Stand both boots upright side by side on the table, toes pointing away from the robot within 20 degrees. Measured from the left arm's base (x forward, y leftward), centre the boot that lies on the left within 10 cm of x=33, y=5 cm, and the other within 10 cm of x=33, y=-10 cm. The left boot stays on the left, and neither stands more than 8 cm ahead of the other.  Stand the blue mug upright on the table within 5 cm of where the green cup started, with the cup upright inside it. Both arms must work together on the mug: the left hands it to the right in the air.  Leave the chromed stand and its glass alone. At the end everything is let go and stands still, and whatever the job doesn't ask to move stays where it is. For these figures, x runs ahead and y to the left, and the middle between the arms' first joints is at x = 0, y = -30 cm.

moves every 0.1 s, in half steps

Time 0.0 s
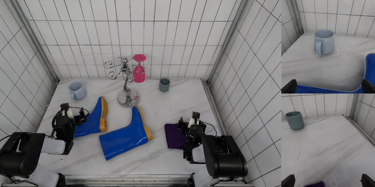C549 R570697372518531593598500481093 L404691379482524595598496519093

R494498522497498501500 L498500529494498499491
R486496545496494500500 L496498559487498499491
R481492566493492500500 L496496587480496497495
R482492555496494500500 L497498569483498497500
R478498550493492500500 L494512562479496496491
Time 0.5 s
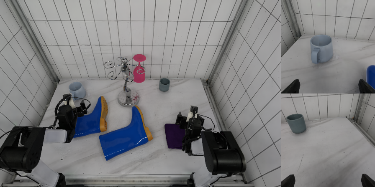C549 R568696380516533593599500483093 L405688391482529594598497519082

R476504554488492500500 L492524563473496495491
R475502567488490500500 L489516583471494494495
R470494578488490500500 L489506590471494494491
R469498577487490499500 L490508585468494494491
R470502568487490499500 L490518569468496494495
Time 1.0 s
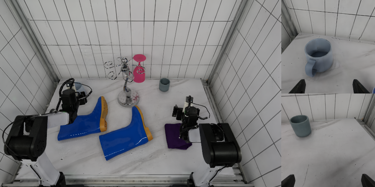C549 R563694394511538592599500488093 L403687408481541589597498522067

R468504570485490498500 L490524562464496494491
R469506573484488499500 L488526561462496493491
R473504566486490500500 L491522553466496493494
R470502568486488500500 L492520547468496492490
R467504569484488499500 L491522541463496491491
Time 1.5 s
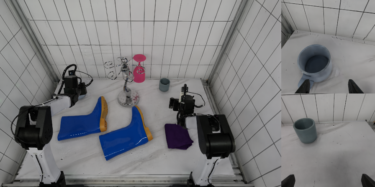C549 R559693408506544590600500494093 L402687422480555581597499524052

R467504564485490498500 L492522535468496492495
R466502566485488498500 L490520531468496492492
R465504568484488499500 L492522524465496492492
R470506559487490499500 L492520521469496493495
R468504563487490499500 L493522519468496492500
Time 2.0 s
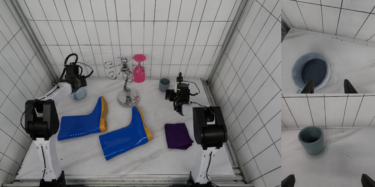C549 R553692422501549587600499499093 L401686431482567572597499526042

R464506565484488499500 L492528514466496491500
R470506557487490499500 L492526509472496492500
R470504552487490499500 L492532502472496492500
R472510541487490499500 L494536494472496492500
R473510547488490500500 L493532503476496492500
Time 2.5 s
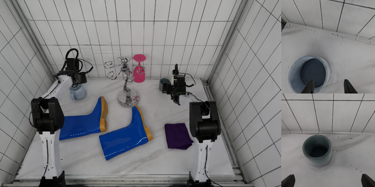C549 R549691433497554584600499504093 L401687436483576563596498527042

R477510533491492499500 L495530497478496494500
R480510525491492499500 L495528492480496495500
R481508523491494499500 L494526491484496495500
R481504526494494499500 L495522492486498496500
R482504524496494500500 L494522494488498497500
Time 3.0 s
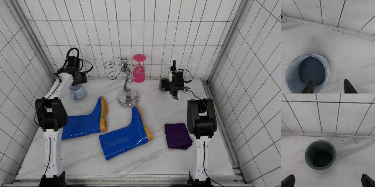C549 R547691438494557582600500507093 L401690436485580558596498528042

R483506520496494500500 L494518499489498495500
R485506521496494500500 L494520499490498496500
R484504523496494500500 L493520496490496496500
R485502521 L494520494490496496500
R487504513 L494516494492496497500
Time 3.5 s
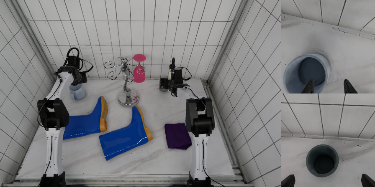C549 R545691442493559581600500509093 L400691437485582555596498528042

R489506507 L494512494492498497500
R490506505 L494512494494498499500
R489504507 L495510497
R490504508 L496512495
R491502506 L497510498
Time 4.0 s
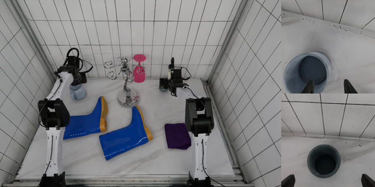C549 R544691442492559580599500510093 L400692436486584552596498529042

R495500504
hold
L501494503
L501494503
hold
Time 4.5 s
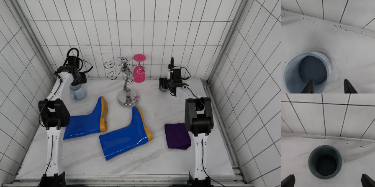C549 R544691443492559580599500511093 L400692436485584552596498529042

hold
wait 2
R494520522 L496522507
R487538544 L493542515
R487544548 L492548516
R488550535 L491550518
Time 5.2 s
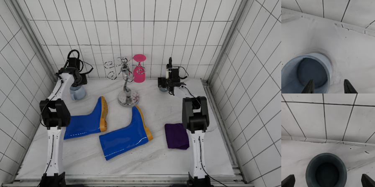C549 R542697449491559580599500511093 L399697437485585551595498530042

R491540525 L492546516
R496528526 L494546517
R498528527 L496550518
R499522516 L498540515
R500514507 L498526511
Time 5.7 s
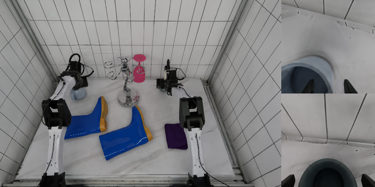C549 R541704454491560580599500512093 L398705440485585551595498530042

L500510507
R502494501 L499500506
R502492501 L500500504
R502494501
R502494501
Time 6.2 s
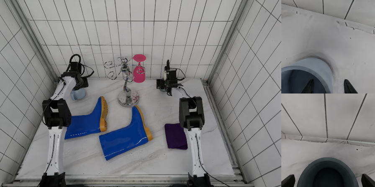C549 R541704454491560580599500512093 L398706440486584552595498530042

R502494501
R502494501 L499492502
R502494501 L499492502
R502494501502502501467 L500492500502500501460
R502494501502502501467 L500492500501500498460
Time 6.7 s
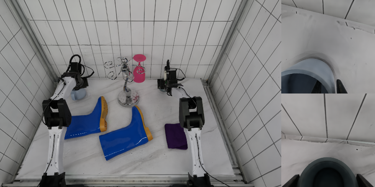C549 R541704454491560580599500512078 L398707440485584552596498529020

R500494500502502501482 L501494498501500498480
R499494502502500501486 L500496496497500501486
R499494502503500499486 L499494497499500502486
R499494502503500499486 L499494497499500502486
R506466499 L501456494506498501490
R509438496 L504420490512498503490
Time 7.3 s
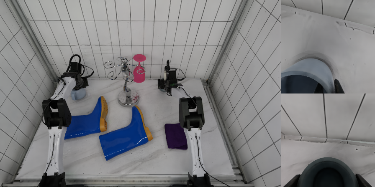C549 R541704454491560580599500511075 L398707440486584552596498529014

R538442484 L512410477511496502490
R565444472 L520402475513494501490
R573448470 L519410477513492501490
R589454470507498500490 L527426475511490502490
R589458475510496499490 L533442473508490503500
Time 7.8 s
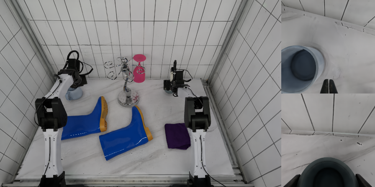C549 R553703447494563577600500508075 L401694433484583553595498531000

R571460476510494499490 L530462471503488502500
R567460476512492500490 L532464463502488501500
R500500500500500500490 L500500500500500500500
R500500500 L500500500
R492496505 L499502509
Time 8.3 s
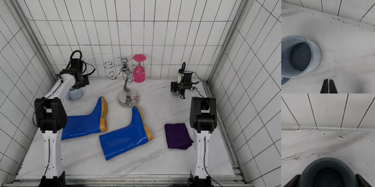C549 R562704444496563577600500506075 L405691429483584552595499532000

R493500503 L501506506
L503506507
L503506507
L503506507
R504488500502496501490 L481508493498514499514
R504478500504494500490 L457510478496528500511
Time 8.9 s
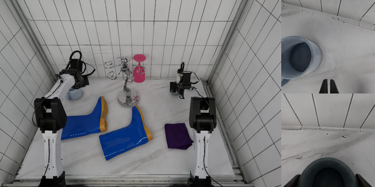C549 R561704444495563577600500506075 L404694429485585551596499529007

R504466500506492501490 L438508464494540501519
R507454500509490501490 L427484462500548500510
R515454498510492499490 L436462470507554500518
R522454495510492499490 L448458475507560500512
R530460490510492499490 L454468472504562500517
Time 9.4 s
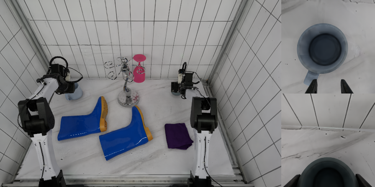C549 R563704444492563577600501509075 L386696420498588548600500505035

R532464487510494499490 L456482465500564500511
R531470488513494498490 L464508466498558499514
R525472490513494498490 L473528476498554499509
R516478493511494497490 L497546498499540497505
R510486495508494498490 L514568511498526496500
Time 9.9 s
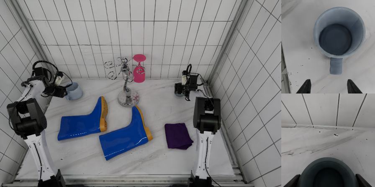C549 R568704442492562578600502509075 L374697415509588547598501480051

R506494494507494497490 L525578520499516494500
R504500493506496499490 L525574525500510496500
R503500495504496498490 L521552520500508496500
R504500493 L517534515500506496500
R504500493 L515522509500504496500
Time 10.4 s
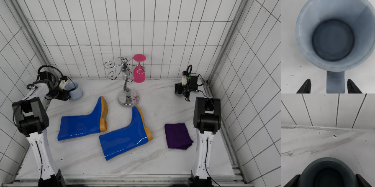C549 R568704442491560580599501510075 L376708417512589545597501474051

R504500493 L515514509500504496500
R504500493 L515514507500504496500
R504500493 L513514506
R503500492500496500519 L510510504499502497460
R503500492500498500519 L505504503501500498460
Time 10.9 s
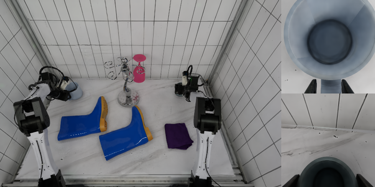C549 R569704442491559580599501511078 L377710417514588545596499473034

R501500494498500499515 L501496503501500498466
R499494497 L499496502502500501480
R497488501 L499496502502500501480
R497488501 L499496502502500501480
R496494500 L501494479
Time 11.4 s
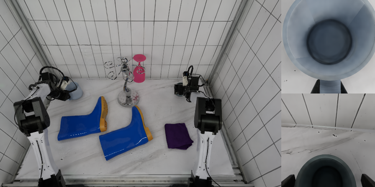C549 R569704442491559580599500511092 L378710418514588545596499473020

L502494459
R499480490 L506494438
R504458479 L507492424
R505436470 L507492424
R503426469 L502492428
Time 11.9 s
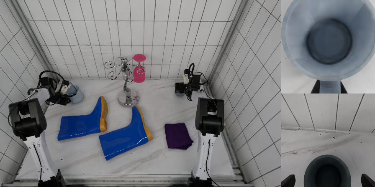C549 R569696439491558581599500511092 L381710409515587546596499471020

R503454476 L498492431
R503494483494500501500 L497494430
R504528486489500503500 L495492447
R503542488489500503500 L494492464
R504536490489500503500 L494492480
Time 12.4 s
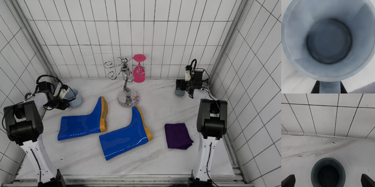C549 R569689437491557582599499511092 L381710401515587546596499471020

R503532492492500502500 L494492480
R502526497494500501500 L494492480497498501525
R501522498 L494492480497498501525
R500520500 L494492482497498501522
R500518500 L496488491
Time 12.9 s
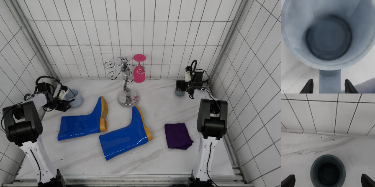C549 R569690437491558581599500511092 L381711399515588545596498472044

R500518500 L498488496
R500516500 L498494499
R499510502 L498470496
L497444493
R501496503 L496428495
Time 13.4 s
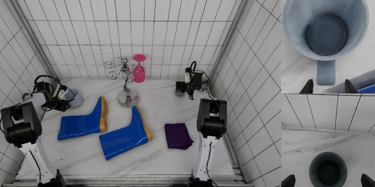C549 R569693436490560580599501511092 L381707397516589544596497472044

R501494503 L486412519500496504500
R501494503 L481414535494492506500
R501494503 L485446528492492505500
R501494503 L485492531482490503500
R501494503 L490540524469488500500
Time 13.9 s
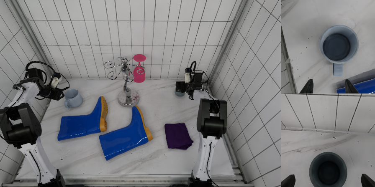C549 R569693436490559580599501511092 L376688404510588547597503475044

R501494503 L491548530472488499500
R499496502 L495540527476488501500
R499496502 L497530520478488501500
L494524525483490501500
L497530520483490501500
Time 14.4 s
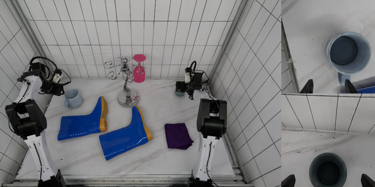C549 R569693437491559580599500511092 L374689410506591540598503479044

L501536510484492499500
L502536508484492499495
L502532513487494499495
L500530519488494500500
L500532519488494500500
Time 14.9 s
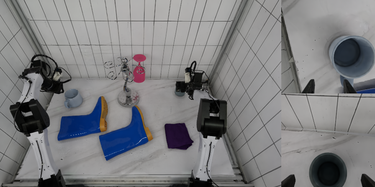C549 R569693437491559580599500511092 L373689413504593536598503482040

L503534511488494500500
L504536505488496500500
L506536501489496498500
L505532503491496499500
L505532508494496499500
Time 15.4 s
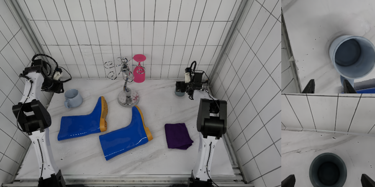C549 R569693437491559580599500511092 L373690413504594534598503483040

L505532508494498499500
L505530508
L502518504
L502504501
L499494502
